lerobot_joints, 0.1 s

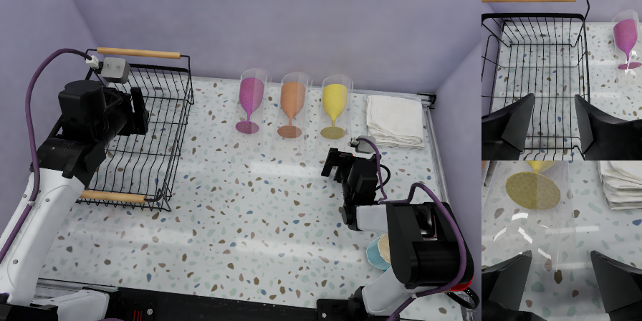R joints 1 102 30 50 8 4, 419 -319 33, 91 -14 -38, -15 -99 0, 86. L joints -10 81 78 -26 -4 -2, 421 245 274, 87 -7 -49, -8 -100 -1, 57. Camera 5 -14 867, 44 1 -90, 1 -100 0
{"right_j1.pos": 0.6, "right_j2.pos": 102.2, "right_j3.pos": 29.7, "right_j4.pos": 50.3, "right_j5.pos": 8.5, "right_j6.pos": 3.6, "right_grip.pos": 100, "left_j1.pos": -9.6, "left_j2.pos": 81.0, "left_j3.pos": 77.7, "left_j4.pos": -25.6, "left_j5.pos": -4.2, "left_j6.pos": -1.9, "left_grip.pos": 66}

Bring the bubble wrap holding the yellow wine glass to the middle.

{"right_j1.pos": 0.6, "right_j2.pos": 102.3, "right_j3.pos": 29.7, "right_j4.pos": 50.3, "right_j5.pos": 8.5, "right_j6.pos": 3.6, "right_grip.pos": 95, "left_j1.pos": -9.6, "left_j2.pos": 81.0, "left_j3.pos": 77.7, "left_j4.pos": -25.6, "left_j5.pos": -4.2, "left_j6.pos": -1.9, "left_grip.pos": 65}
